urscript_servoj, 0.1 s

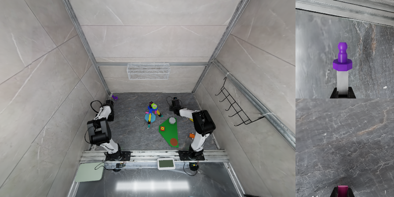R joints 15 107 58 2 14 15, 465 -223 68, 71 -6 -70, -9 -100 0, 13. L joints 14 95 66 -53 -17 -83, 301 432 95, 6 31 -95, 98 14 10, 11. Camera -122 65 910, 65 -1 -76, -1 -100 0
servoj([0.2642, 1.8750, 1.0171, 0.0432, 0.2447, 0.2606]) # right
rq_move(220) # right
servoj([0.2522, 1.6517, 1.1470, -0.9212, -0.2989, -1.4461]) # left
rq_move(224) # left

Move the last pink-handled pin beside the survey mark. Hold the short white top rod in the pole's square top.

servoj([0.2885, 1.7738, 0.9075, 0.0192, 0.1472, 0.1598]) # right
rq_move(255) # right
servoj([0.2253, 1.5906, 1.1697, -0.9439, -0.2898, -1.4283]) # left
rq_move(255) # left
